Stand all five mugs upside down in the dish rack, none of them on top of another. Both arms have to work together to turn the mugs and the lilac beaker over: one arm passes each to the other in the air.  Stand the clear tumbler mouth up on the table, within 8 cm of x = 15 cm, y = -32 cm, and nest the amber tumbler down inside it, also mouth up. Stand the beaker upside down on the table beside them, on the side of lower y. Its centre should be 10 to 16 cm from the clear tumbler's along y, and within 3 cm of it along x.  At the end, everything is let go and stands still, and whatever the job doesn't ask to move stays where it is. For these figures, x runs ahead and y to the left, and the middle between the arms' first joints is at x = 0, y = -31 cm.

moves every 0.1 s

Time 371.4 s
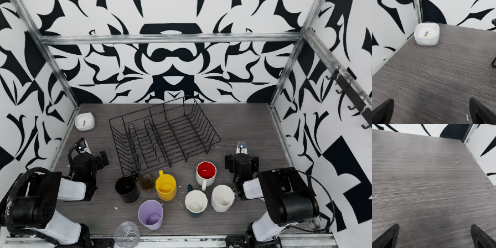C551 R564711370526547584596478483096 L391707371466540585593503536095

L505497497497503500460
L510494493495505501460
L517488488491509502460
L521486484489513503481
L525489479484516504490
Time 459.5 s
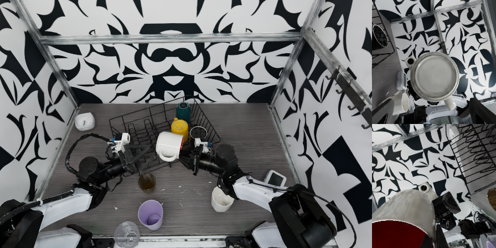C551 R488666347406504534495596473008 L469659344590486541497403476095

R500501503
R500502503
R500503502
R500503502
R500504502
R500504501
R500503501
R500503501
R500503501
R500503501 L505502499500501501500
R500503501 L510503498500502502500
R500503501 L517500499501503504500
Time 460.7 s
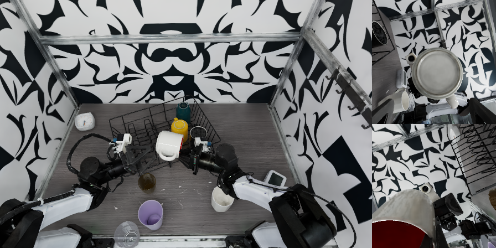C551 R488666347406504534494596474008 L471660343591488539497403477095

R500503501 L521495501501503504500
R500502500 L522488507502501503500
L520486511502500503500
L517490516501498502500
L515492517501497502500
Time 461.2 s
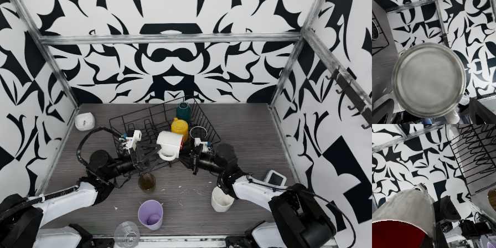C551 R488666347406504534494596473008 L480657343594491534499403476095

L510495514501497501500
L507494514501497500500
L506492514502497500500
L506490513502497499500
L506489512502498499500
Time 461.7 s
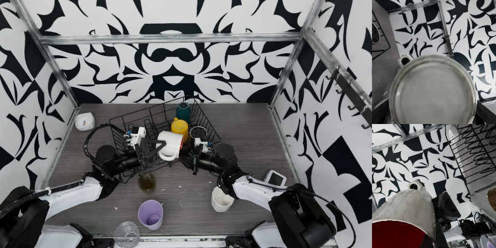C551 R488666347406504534495596472008 L483657347594493535501403477095

L505490512502498499500
L504491513502498499500
L503492512502498499500
L502492512502498499500
L501491510502498499500
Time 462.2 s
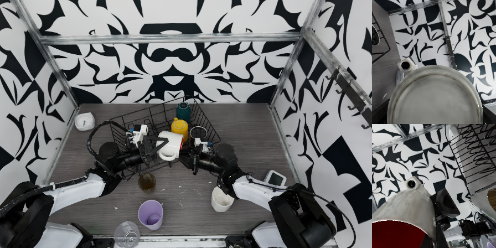C551 R488666347406504534495596472008 L484657349594493535501403477095

L500491508503498499500
L500492505503498499500
L500492505502498499500
L500492505502499499460
L500492506502498499460
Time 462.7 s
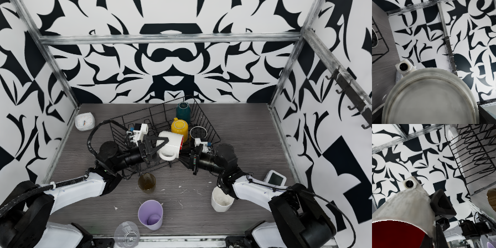C551 R488667347406505534495596472008 L485656350594492535501403476086

L500494505502498499460
L500494504502499499460
L500494504502499499460
L500495503
L499495502
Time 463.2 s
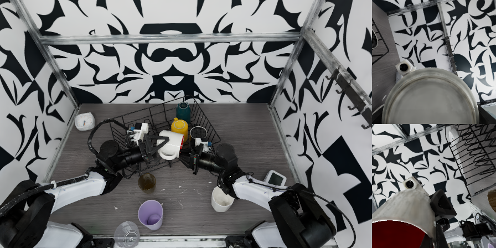C551 R489666348407505535494596472008 L485656350594492535501403476086

L499496502
L499496501
L499496501
L499496501
L499496501
L499496501
L499496501
L499496501
L499496501
L499496501
L499496501
R499500498500499500531 L499496501
R499500498500499500531 L499497501
R500502499499499499523 L499497500
R504509504496502498500 L501496496
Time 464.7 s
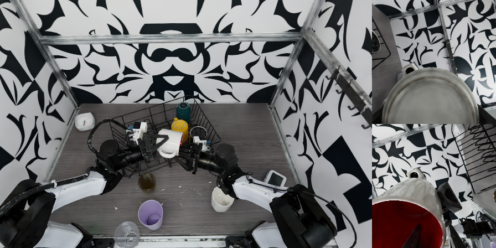C551 R487663346405501532493597477037 L484656352592492537502403476086

R504512505495503497500 L502496495
R503512504495502497500 L502496495
R506512503495502497500 L502496495
R510511502496502498500 L502496495
R518509499497502498500 L500497494
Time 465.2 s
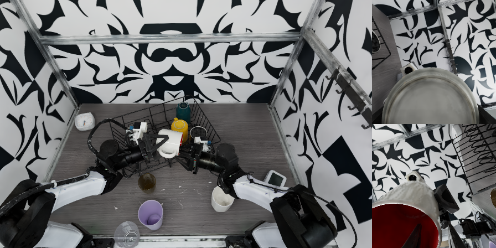C551 R489664347406503534494597475037 L484656352593492537502403476086

R524509495 L497497494
R530512490497500498500 L493498493
R533515488496499498500 L490499491
R531517486497497495500 L486501496502501504490
R527519485498496491500 L483504501503501508490
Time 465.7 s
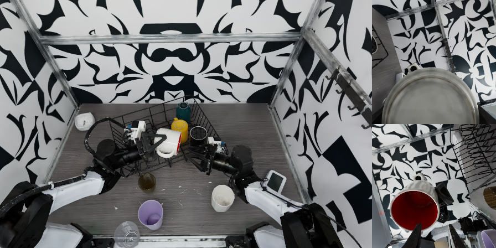C551 R502663346407502536494597478037 L482654352593491536501404473086

R521521482501494487500 L483511510503501515490
R518525481502493484500 L485516518503502520490
R514528482504491481500 L487517526504503524490
R512527483505491479500 L487521529505504527490
R510526482507490479500 L488530533503504529490
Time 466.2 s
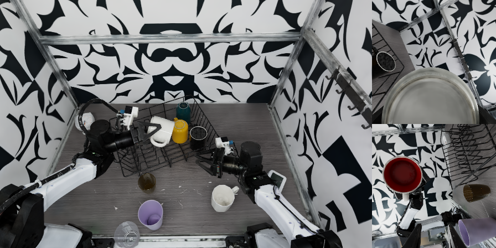C551 R508666341406517531514599490037 L475650364592505538521411459086

R510528480507490478500 L489541534500504530490
R508527482503492483500 L492543521496504524490
R507526481502492483500 L491543519495505523490
R508525481503492483500 L491539520496505523490
R508520484503494484500 L491531521497504520490
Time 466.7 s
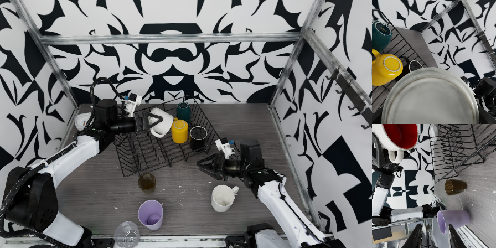C551 R511671336409533524534594504037 L473657379588527539544423454086

R510520485504494483500 L489530523498503520490
R511521484504494482500 L489533523498503522490
R510520485502494483500 L490533521497503520490
R510520484503494482500 L489535523497503521490
R511521482503493481500 L488537523496503522490
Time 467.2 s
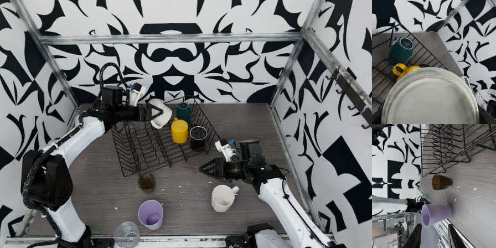C551 R514674332414546522550585517037 L470661393580543541560439448086

R511520483502494483500 L490534520496503520490
R511519481502493481500 L490536520496502521490
R511519480503492480500 L490538519496502522490
R509517482502493482500 L491535515495502519490
R511517482502493481500 L493538515495503521490
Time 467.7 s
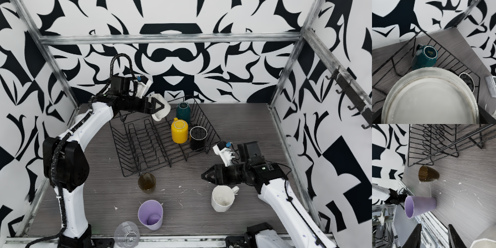C551 R516677327423560519563571531037 L468667408568557545572459444086

R513519481502493479500 L494542514495503523490
R512516484501494483500 L495537508495503519490
R513517483502494481500 L497542506495502521490
R514518482503493479500 L500546504494502523490
R514517480504491476500 L505550507496503525490
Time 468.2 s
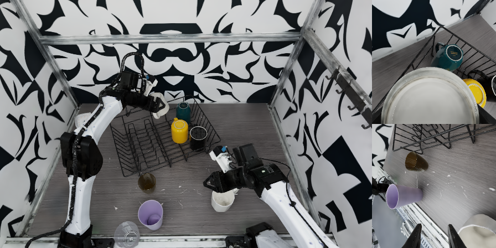C551 R518679322434573518572553545037 L467676420553568550579481442086

R515516481505492476500 L506553503496503525490
R515515486502495480500 L501548494493502520490
R516515488501496481500 L498543489492501517490
R515514490501497482500 L496536488493500514490
R513513489501497483500 L498531488494500512490
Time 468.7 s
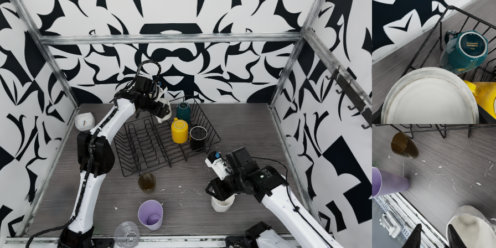C551 R520682318448583519575534557037 L470688422540577550580498440086

R513512490501498485500 L498530489494500510490
R514511491502497483500 L499529488493501507490
R514511490503496482500 L499527488492501505490
R513510491503496482500 L498525488492500504490
R515511491503497481500 L497524489492500504490
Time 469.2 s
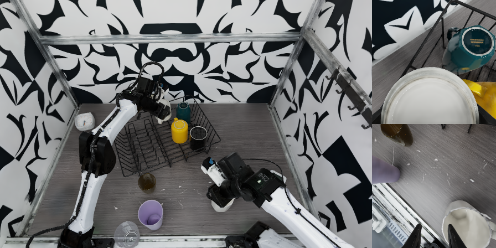C551 R522683315459589522573517566037 L470689423536578551580502440086

R516511492504497480500 L497523488492500503490
R515510494502499484500 L498522488492501503490
R515509495502500485500 L498521488493501503490
R515509496502500485500 L499516490494501502490
R513508496501501487500 L499511491495500502490
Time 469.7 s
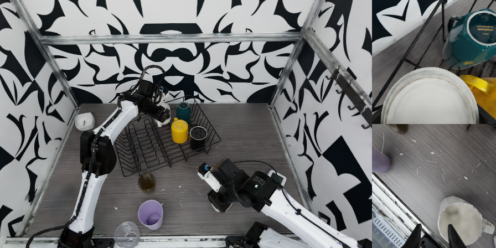C551 R523684313469592525569503572037 L470694421534581547580502440086

R512507497499502490500 L499504494497500501490
R512507499498504492500 L499500497
R510507498497504493500
R510507498497504494500
R509506498497504494500 L499498500
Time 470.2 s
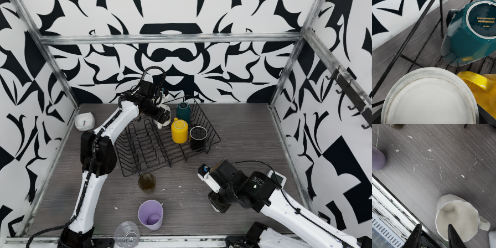C551 R524685313473593526569499572037 L470695419534582545580501439086

R508505498497503495500 L500498501
R505504498498502497500 L500498501
R503502499 L500498501
L500497501
L500497501
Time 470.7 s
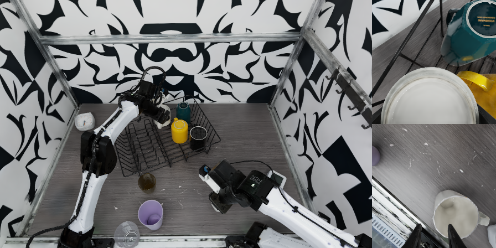C551 R526686313477594525571498571037 L470696419534583545580501439086

L500497501
L500497501
R500507500 L499504499
R500514500 L498510497
R501523501 L498518495
R500528502 L498513495503500498490
R499524503 L500495501507500497490
R496519504 L501491503507500497490
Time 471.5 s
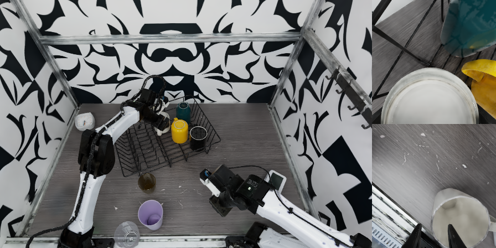C551 R527694312479595524572498570037 L469706416533584543580500439086

R495516504502499502500 L502494504505500498490
R495515503502499502500 L501496503504500498490
R496514503 L500498501503499499490
R497512503 L500500500
R498512503 L499502498
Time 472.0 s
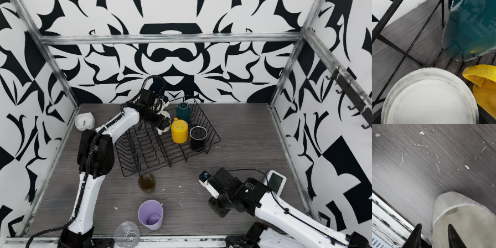C551 R526698313479595524572498570037 L469705418534582546580501439086

R498512502 L499503498
R498512501 L499504497
R498509501 L498504496
R498507501 L498504496
R498505501 L498504496
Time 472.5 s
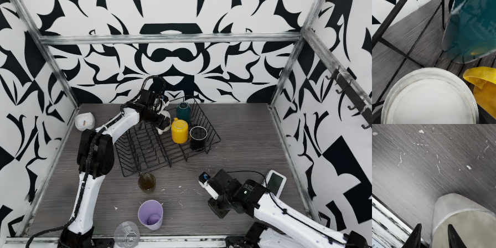C551 R526700313478594525572498570037 L470705418535581547580501439086

R499505501 L498504495
R499505501 L498504495
R500505500 L498504495
R499504500 L498504496
L499505496
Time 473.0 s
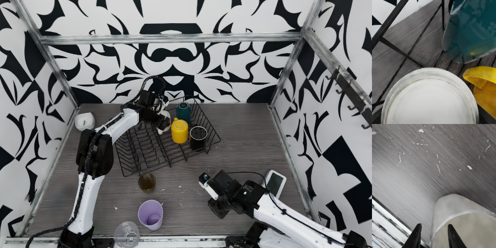C551 R526701313478594525572498570037 L470705418535581548580501440086

L499504496
L499504496
L499504496
L499504496
L499504496
L499504496
L499504496
L499504496
L499504496
L499504496
L499504497
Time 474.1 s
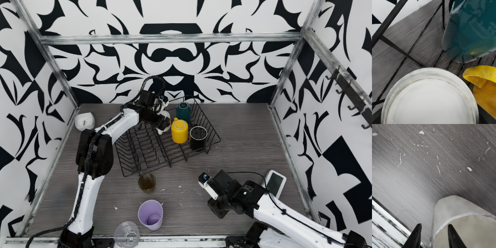C551 R526701313477594526571498570037 L469705418535581548580501440086

L499504497
L499504498
L500503498
L500504498
L499503498
L500503499
L500503499
L500503499
L500503499
L500503499
L499503499
L500503499
R501500499500500500463 L500503499
R501500499500500500463 L500503499
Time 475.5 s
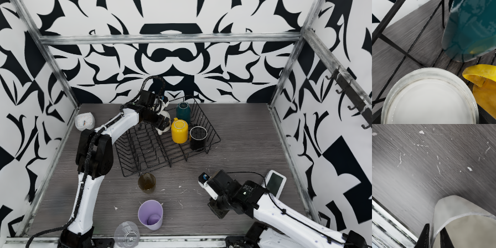C551 R526701313477594525571498570012 L469705418535581547580501440086

R501500500500500500484 L500503499
R501500500500500500493 L500503499
R500500500500500500493 L499503499
R500500500500500500493 L500502499
L500502499499501500514
L500502499499500500510
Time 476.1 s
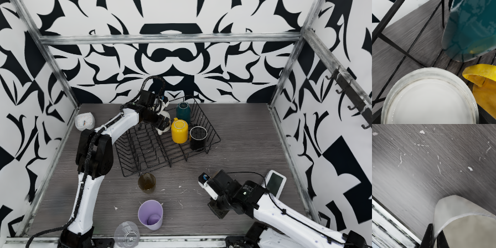C551 R526701313477594525571498570008 L469706417534582546580500440090

L500502500499500500510
L502497507503500498500
L503493512506500497500
L503492513506500497500
L503489512506500497500
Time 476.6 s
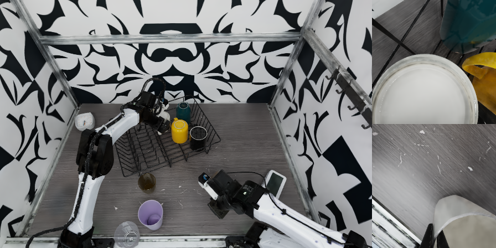C551 R526701313477594525571498570008 L468708415533584543580500440095

L503488510505500498500
R500494500 L503480508504500498500
R500489500 L502471507504500498500
R500476500 L501459506503500498500
R500464500 L500452504
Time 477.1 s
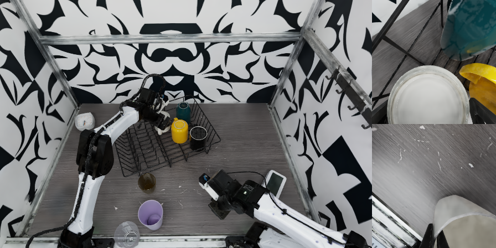C551 R527700312479595523571499571008 L469701417534582546580501440095

R494454506503500506493 L499449496499499496500
R489451511506500511493 L497453488494498493500
R485455513507499516493 L495461477488497488500
R482456514508498520493 L493459471486495484500
R476456516510498524493 L491457466484494480500
